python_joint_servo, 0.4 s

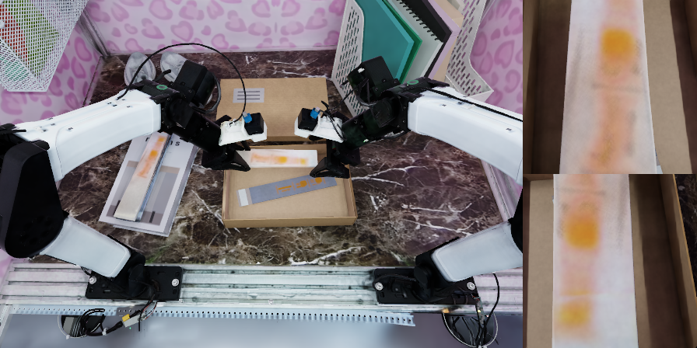R joints 24 84 57 -42 -35 -56, 250 -85 135, 3 64 -77, 100 -5 0, 89. L joints -28 87 60 -42 35 57, 243 68 133, -2 -64 -77, -100 2 1, 42. Camera -119 1 713, 49 5 -87, 2 -100 -4
right.servo_j([0.423, 1.471, 1.000, -0.734, -0.604, -0.982])
right.gripper.move(0.089)
left.servo_j([-0.483, 1.526, 1.041, -0.742, 0.605, 1.002])
left.gripper.move(0.042)

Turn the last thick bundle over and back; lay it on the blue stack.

right.servo_j([0.464, 1.517, 1.033, -0.722, -0.615, -0.979])
left.servo_j([-0.483, 1.518, 1.037, -0.734, 0.606, 0.994])
left.gripper.move(0.038)
